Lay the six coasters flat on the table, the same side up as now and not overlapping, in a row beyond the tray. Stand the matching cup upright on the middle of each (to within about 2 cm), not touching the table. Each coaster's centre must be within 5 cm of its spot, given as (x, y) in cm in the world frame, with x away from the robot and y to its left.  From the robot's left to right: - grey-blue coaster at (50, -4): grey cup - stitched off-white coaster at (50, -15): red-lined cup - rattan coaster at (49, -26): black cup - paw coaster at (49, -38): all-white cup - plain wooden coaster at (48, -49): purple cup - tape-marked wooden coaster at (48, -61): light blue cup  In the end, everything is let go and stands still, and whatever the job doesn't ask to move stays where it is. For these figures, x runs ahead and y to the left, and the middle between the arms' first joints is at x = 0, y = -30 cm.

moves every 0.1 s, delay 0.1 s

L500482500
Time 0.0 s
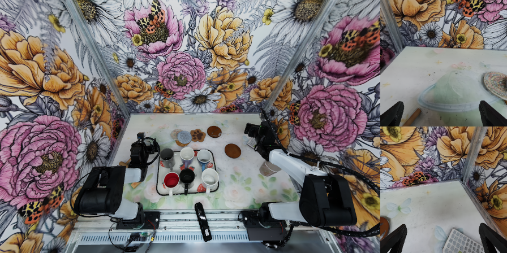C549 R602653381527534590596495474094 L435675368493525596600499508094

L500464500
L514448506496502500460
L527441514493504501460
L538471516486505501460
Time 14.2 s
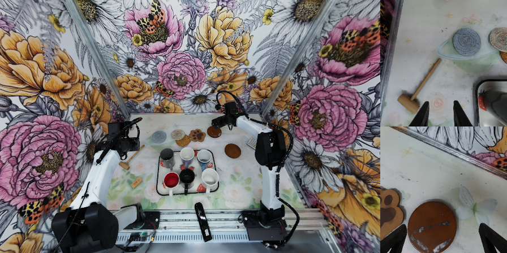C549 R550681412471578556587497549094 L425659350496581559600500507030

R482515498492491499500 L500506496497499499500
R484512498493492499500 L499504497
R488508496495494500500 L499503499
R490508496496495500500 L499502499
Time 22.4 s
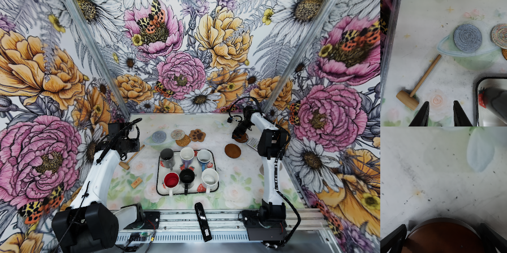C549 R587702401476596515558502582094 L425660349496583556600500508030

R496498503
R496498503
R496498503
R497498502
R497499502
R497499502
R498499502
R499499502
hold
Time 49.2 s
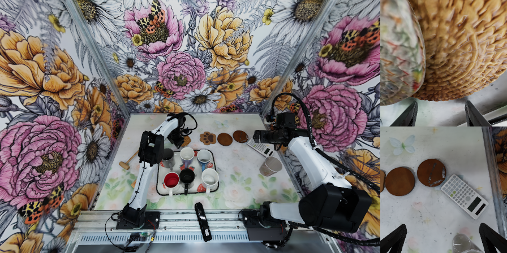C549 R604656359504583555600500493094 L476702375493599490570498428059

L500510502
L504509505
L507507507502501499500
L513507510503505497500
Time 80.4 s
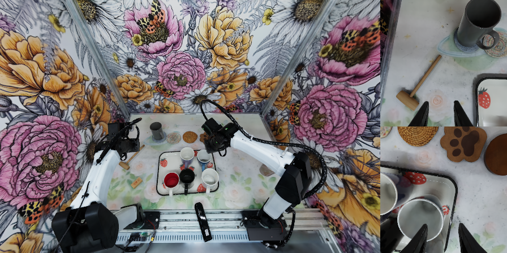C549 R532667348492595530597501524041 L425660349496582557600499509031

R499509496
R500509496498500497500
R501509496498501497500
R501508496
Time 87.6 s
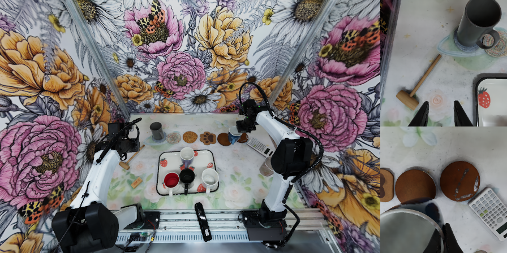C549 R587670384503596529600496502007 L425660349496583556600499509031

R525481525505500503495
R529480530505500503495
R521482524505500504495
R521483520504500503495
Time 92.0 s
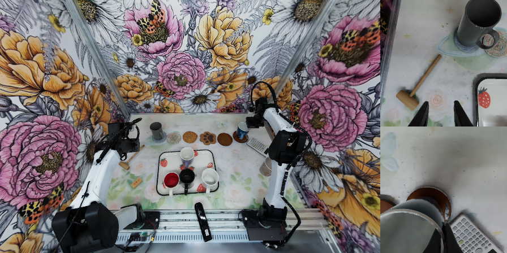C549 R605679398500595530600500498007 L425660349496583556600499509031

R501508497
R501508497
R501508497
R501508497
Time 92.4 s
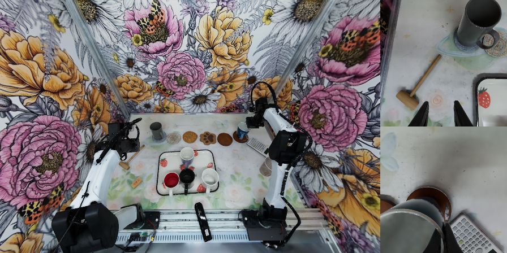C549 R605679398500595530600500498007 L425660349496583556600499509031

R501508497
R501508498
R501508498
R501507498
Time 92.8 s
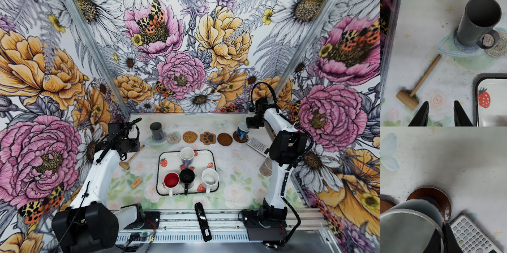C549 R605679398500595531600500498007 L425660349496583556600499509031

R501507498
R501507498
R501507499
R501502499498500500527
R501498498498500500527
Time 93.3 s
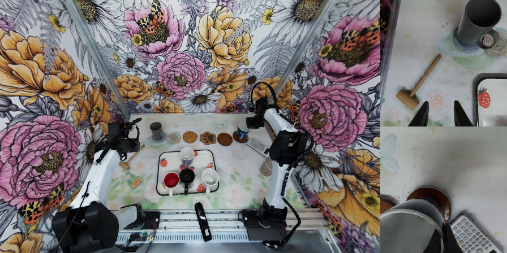C549 R605679398500595531600500498012 L425660349496583556600499509031

R501498499498500500520
R501498498
R501498499
R501498499
R501498499
R501498499
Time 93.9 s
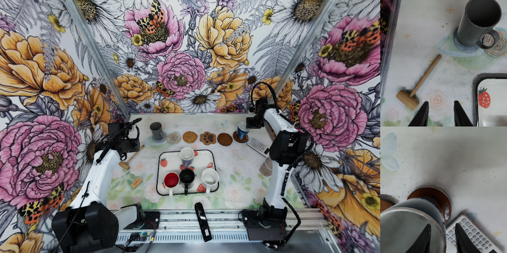C549 R605679397500595531600500498032 L425660349496583556600499509031

hold
R500503498
R500504498
R500503499
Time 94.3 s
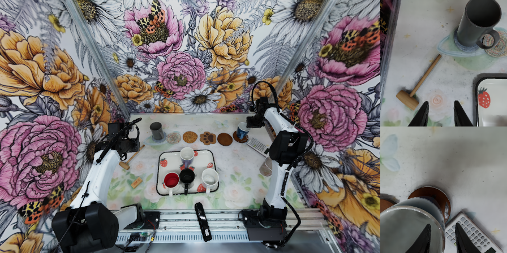C549 R605679397500596530600500498032 L425660349496583556600499509031

hold
hold
R500498501
R500498501
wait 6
R500482497
R500464493
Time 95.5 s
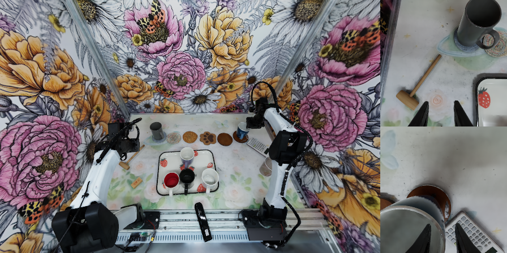C549 R605678397500596529600501498032 L425660349496583556600499509031

R492451482501498500500
R484448469499496500500
R475465457498494500500
R468475454499492500500
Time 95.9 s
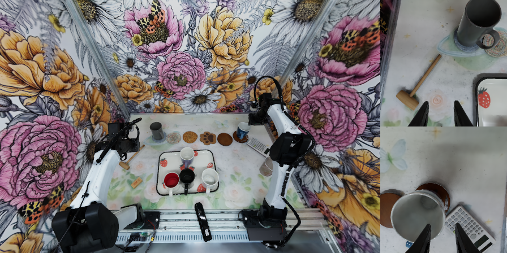C549 R604666393500595531600501499032 L425660349496583556600499509031

R463489454500490500500
R472495472502492500500
R474498478503492500508
R474498478505492500508
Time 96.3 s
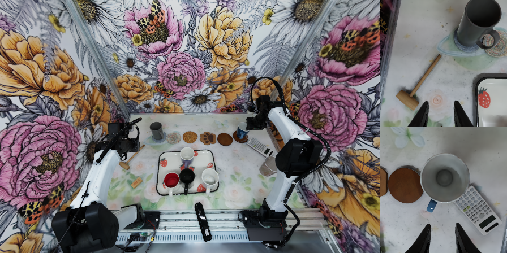C549 R594664381498596529600501506035 L425660349496583556600499509031

R468499470504490501505
R473494477505492501500
R473492479506492501500
R472497477505491501500
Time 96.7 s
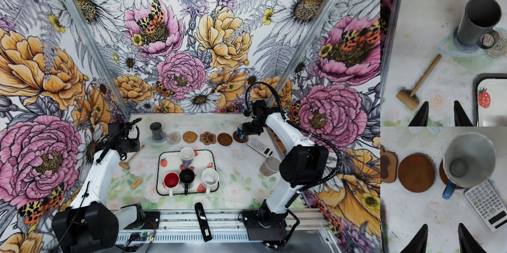C549 R586664373495595530599500514040 L425660349496583556600499509031

R467501468503490501500
R473499476503492501500
R474498477504493501500
R473500475504493502500
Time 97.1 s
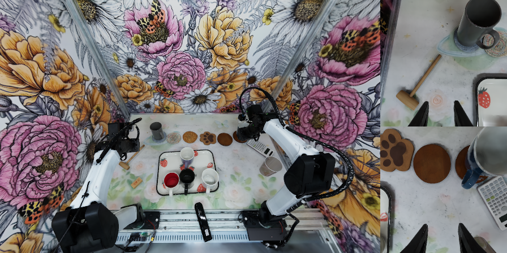C549 R578664365493595531597500523040 L425660349496583556600499509031

R468503467503492501500
R475500474503494501500
R476499476504495502500
R476501474503495502500
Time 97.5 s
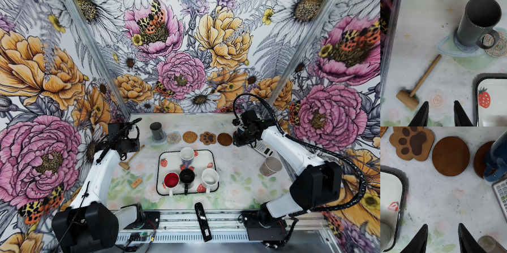C549 R569665356489594532595501531040 L425660349496583556600499509031

R470505467502494501500
R477503475502495501500
R478502476503496501500
R478503474503496501500
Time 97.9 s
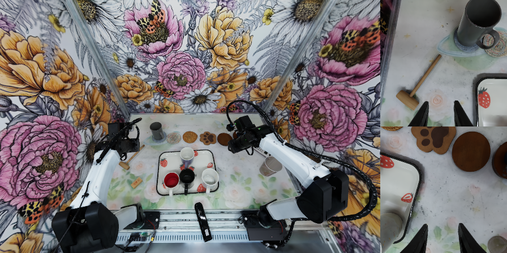C549 R560665347485594531592501539040 L425660349496583556600499509032

R473505468503495500500
R479503475503496501500
R481504476503497501500
R479505475503497500500
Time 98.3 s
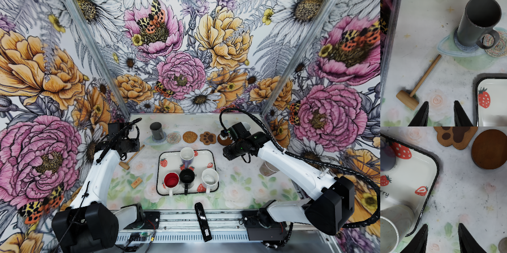C549 R552666339482593532589501546040 L425660349496583556600499509032

R474506469503495500500
R480504476502497500500
R485505480502499501500
R487505482502499500500
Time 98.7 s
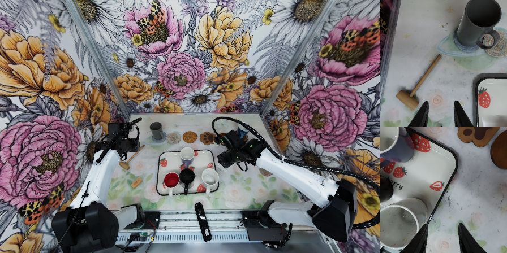C549 R544667330480593531585501552040 L425660349496583556600499509032

R486506480502498500500
R487505482503498501500
R491505487
R493504489503500501500
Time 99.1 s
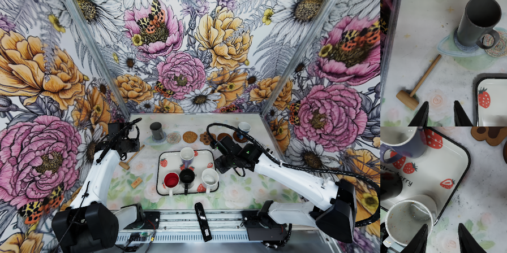C549 R539668324478593531583500556040 L425660349496583556600499509032

R496503494
R499505496
R500507497
R500510496
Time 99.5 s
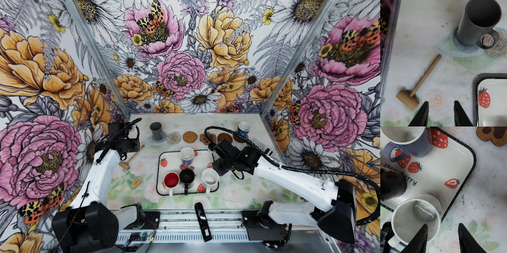C549 R537669323478592531582500557040 L425660349496583556600499509032

R499510495502500500500
R499510496
R500508497
R500505499
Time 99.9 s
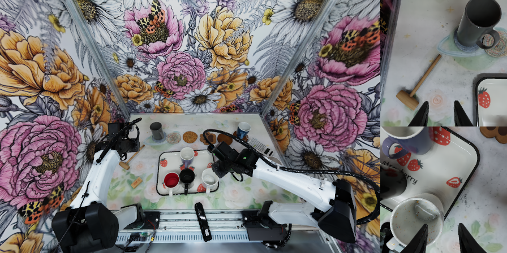C549 R536671321478592531582500558040 L425660349496583556600499509032

R501504499
R501503499
R502504498
R502504498
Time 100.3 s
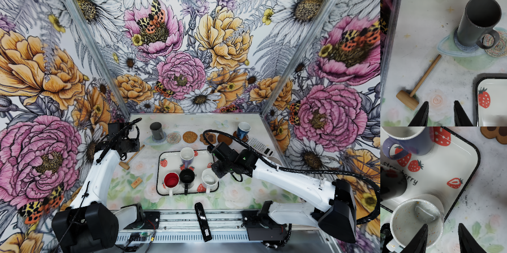C549 R536671322478592532582500557040 L425660349496583556600499509032

R502502499
hold
hold
hold
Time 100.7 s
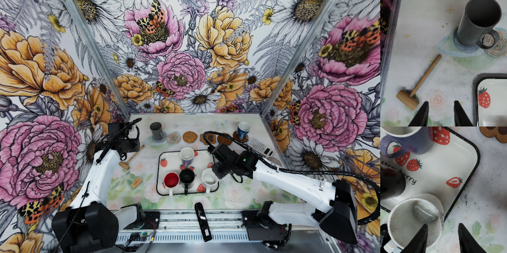C549 R536672321478592533582499557040 L425660349496583556600499509032

hold
hold
R498510498
R497518497
R497518497
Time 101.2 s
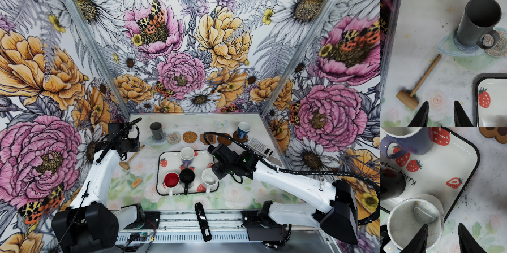C549 R536674321478592533582499557040 L425660349496583556600499509032

R496516500
R495513503
R497514503
R498514503
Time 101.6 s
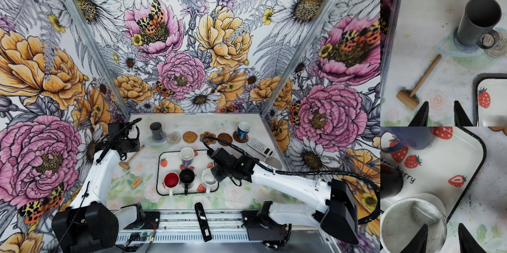C549 R536678320477592533582500557040 L425660349496583556600499509032

R498514502
R498514502
R498514502
R498513502
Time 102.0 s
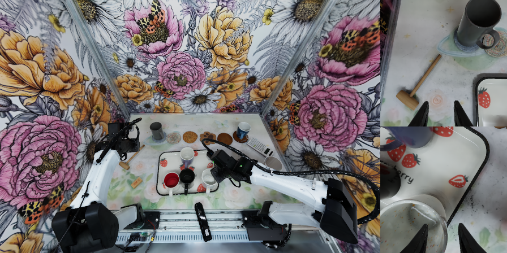C549 R536681320477591534582500557040 L425660349496583556600499509032

R498510502
R498508501
R499506501
R500506501
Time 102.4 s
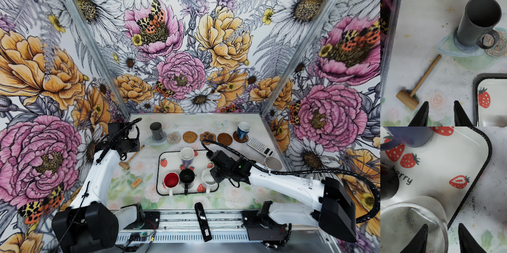C549 R535682320476591534582500557040 L425660349496583556600499509032

R500506500
R500506500
R501505500
R501503500
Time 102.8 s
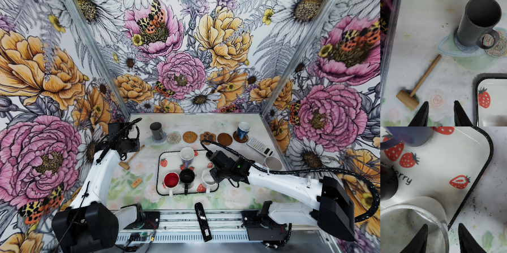C549 R535684320478592533582499557040 L425660349496583556600499509032

hold
hold
R500500500500500500460
R500500500500500500460
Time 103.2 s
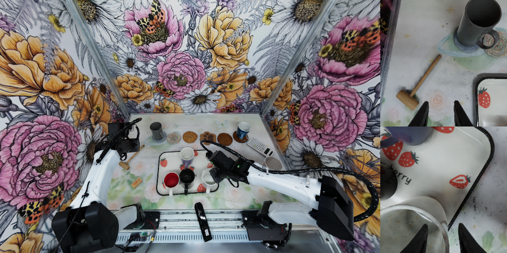C549 R535684320478592533582499557019 L425660349496583556600499509032

R500500500500500500482
R499500499499499500493
R499500499499499500493
R499500499499499500493
R500483501
R500465503
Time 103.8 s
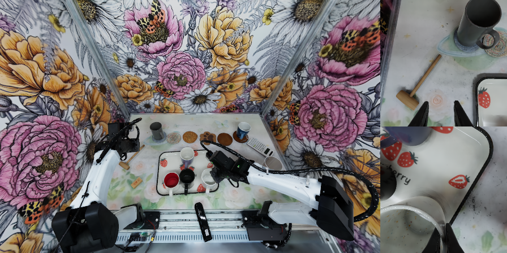C549 R536684321478592533582499557008 L425660349496583556600499509032

R501459516500501500493
R498455530502501503493
R497459541503502504493
R499470543503501504493
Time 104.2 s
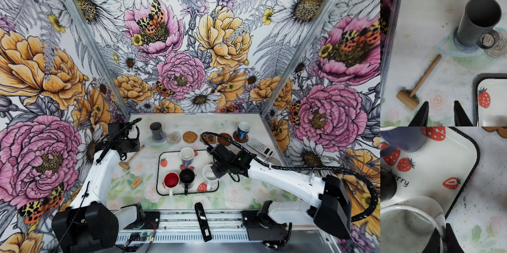C549 R537675327482593533584497553008 L425660349496583556600499509032

R498477544503499504493
R497480546503499505493
R494481536504498505493
R492478538505498506493
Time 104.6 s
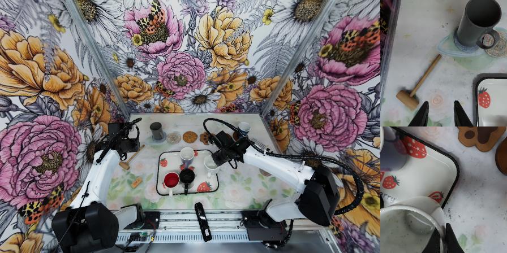C549 R540675340486594532587496550008 L425660349496583556600499509032

R492476541506498507493
R492475550506499507493
R493476541506499507493
R493477541506499506493
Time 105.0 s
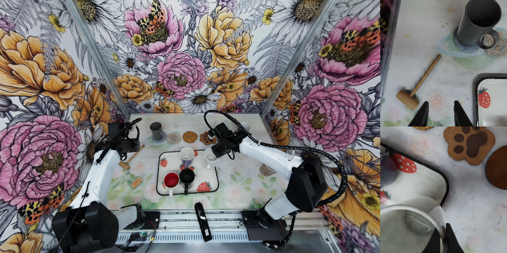C549 R541675351486594532588497548008 L425660349496583556600499509032

R493477542506499506493
R493476550506499507493
R494476541506499506493
R497476540506500506493
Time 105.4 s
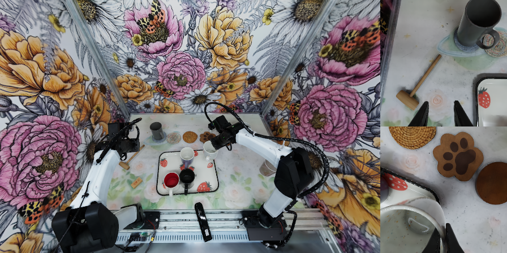C549 R542675363485593533588497547008 L425660349496583556600499509032

R496475540506499505493
R496476548506500506493
R495477539506499506493
R498477539505500505493
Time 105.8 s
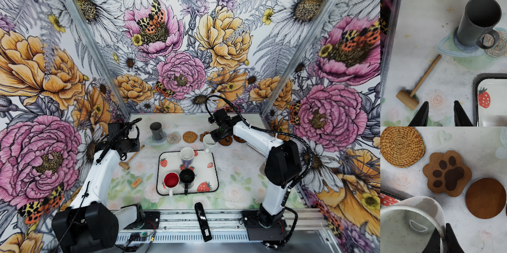C549 R542674375485593535589497545008 L425660349496583556600499509032

R498476539505500505493
R497474547505500505493
R498475537506500505493
R499477533505500505493
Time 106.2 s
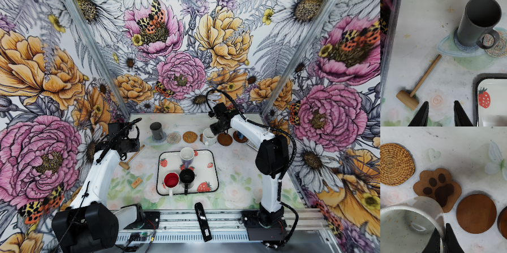C549 R543674388486592536591497542008 L425660349496583556600499509032

R499479527503499504493
R497478529503499504493
R497479526504499505493
R499479519503499504493
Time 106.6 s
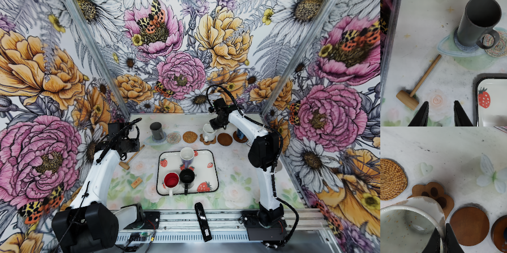C549 R543674396486592536591497541008 L425660349496583556600499509032

R499478514503499504493
R497480510503499504493
R497483506503499504493
R497486504502498504493
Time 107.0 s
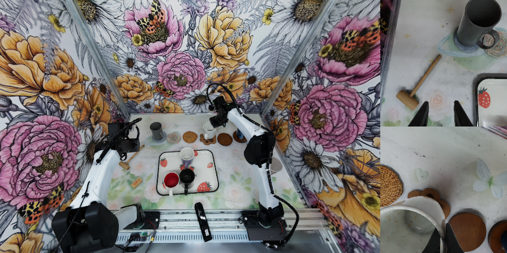C549 R544675399487593534591497541008 L425660349496583556600499509032

R496487505502498504493
R496488507503499504493
R496485507504499504493
R496480506504499505493
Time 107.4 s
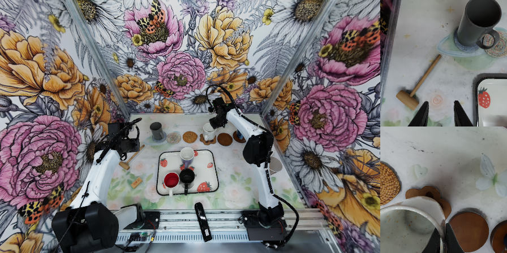C549 R544678398488594532591498541008 L425660349496583556600499509032

R496478507505499505493
R496478507505499505493
R496478507505499505493
R496478506505499505493
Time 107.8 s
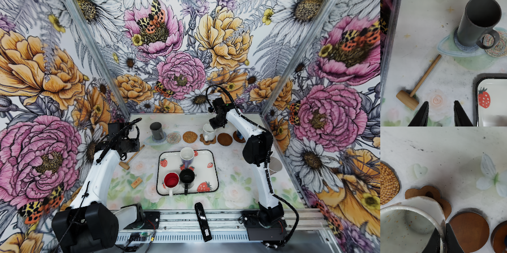C549 R544678398488594532591498541008 L425660349496583556600499509032

R497480506505499504493
R497485503503499503493
R498488502503499502493
R498490502503499502493
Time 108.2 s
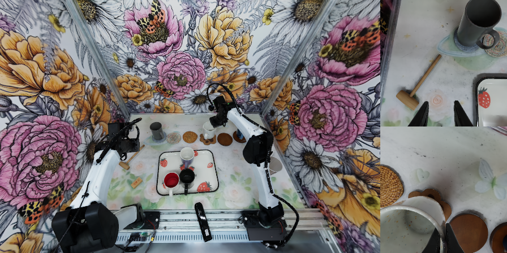C549 R543675400485593534591500542008 L425660349496583556600499509032

R499494500
R500494500
R501494500
R501495500
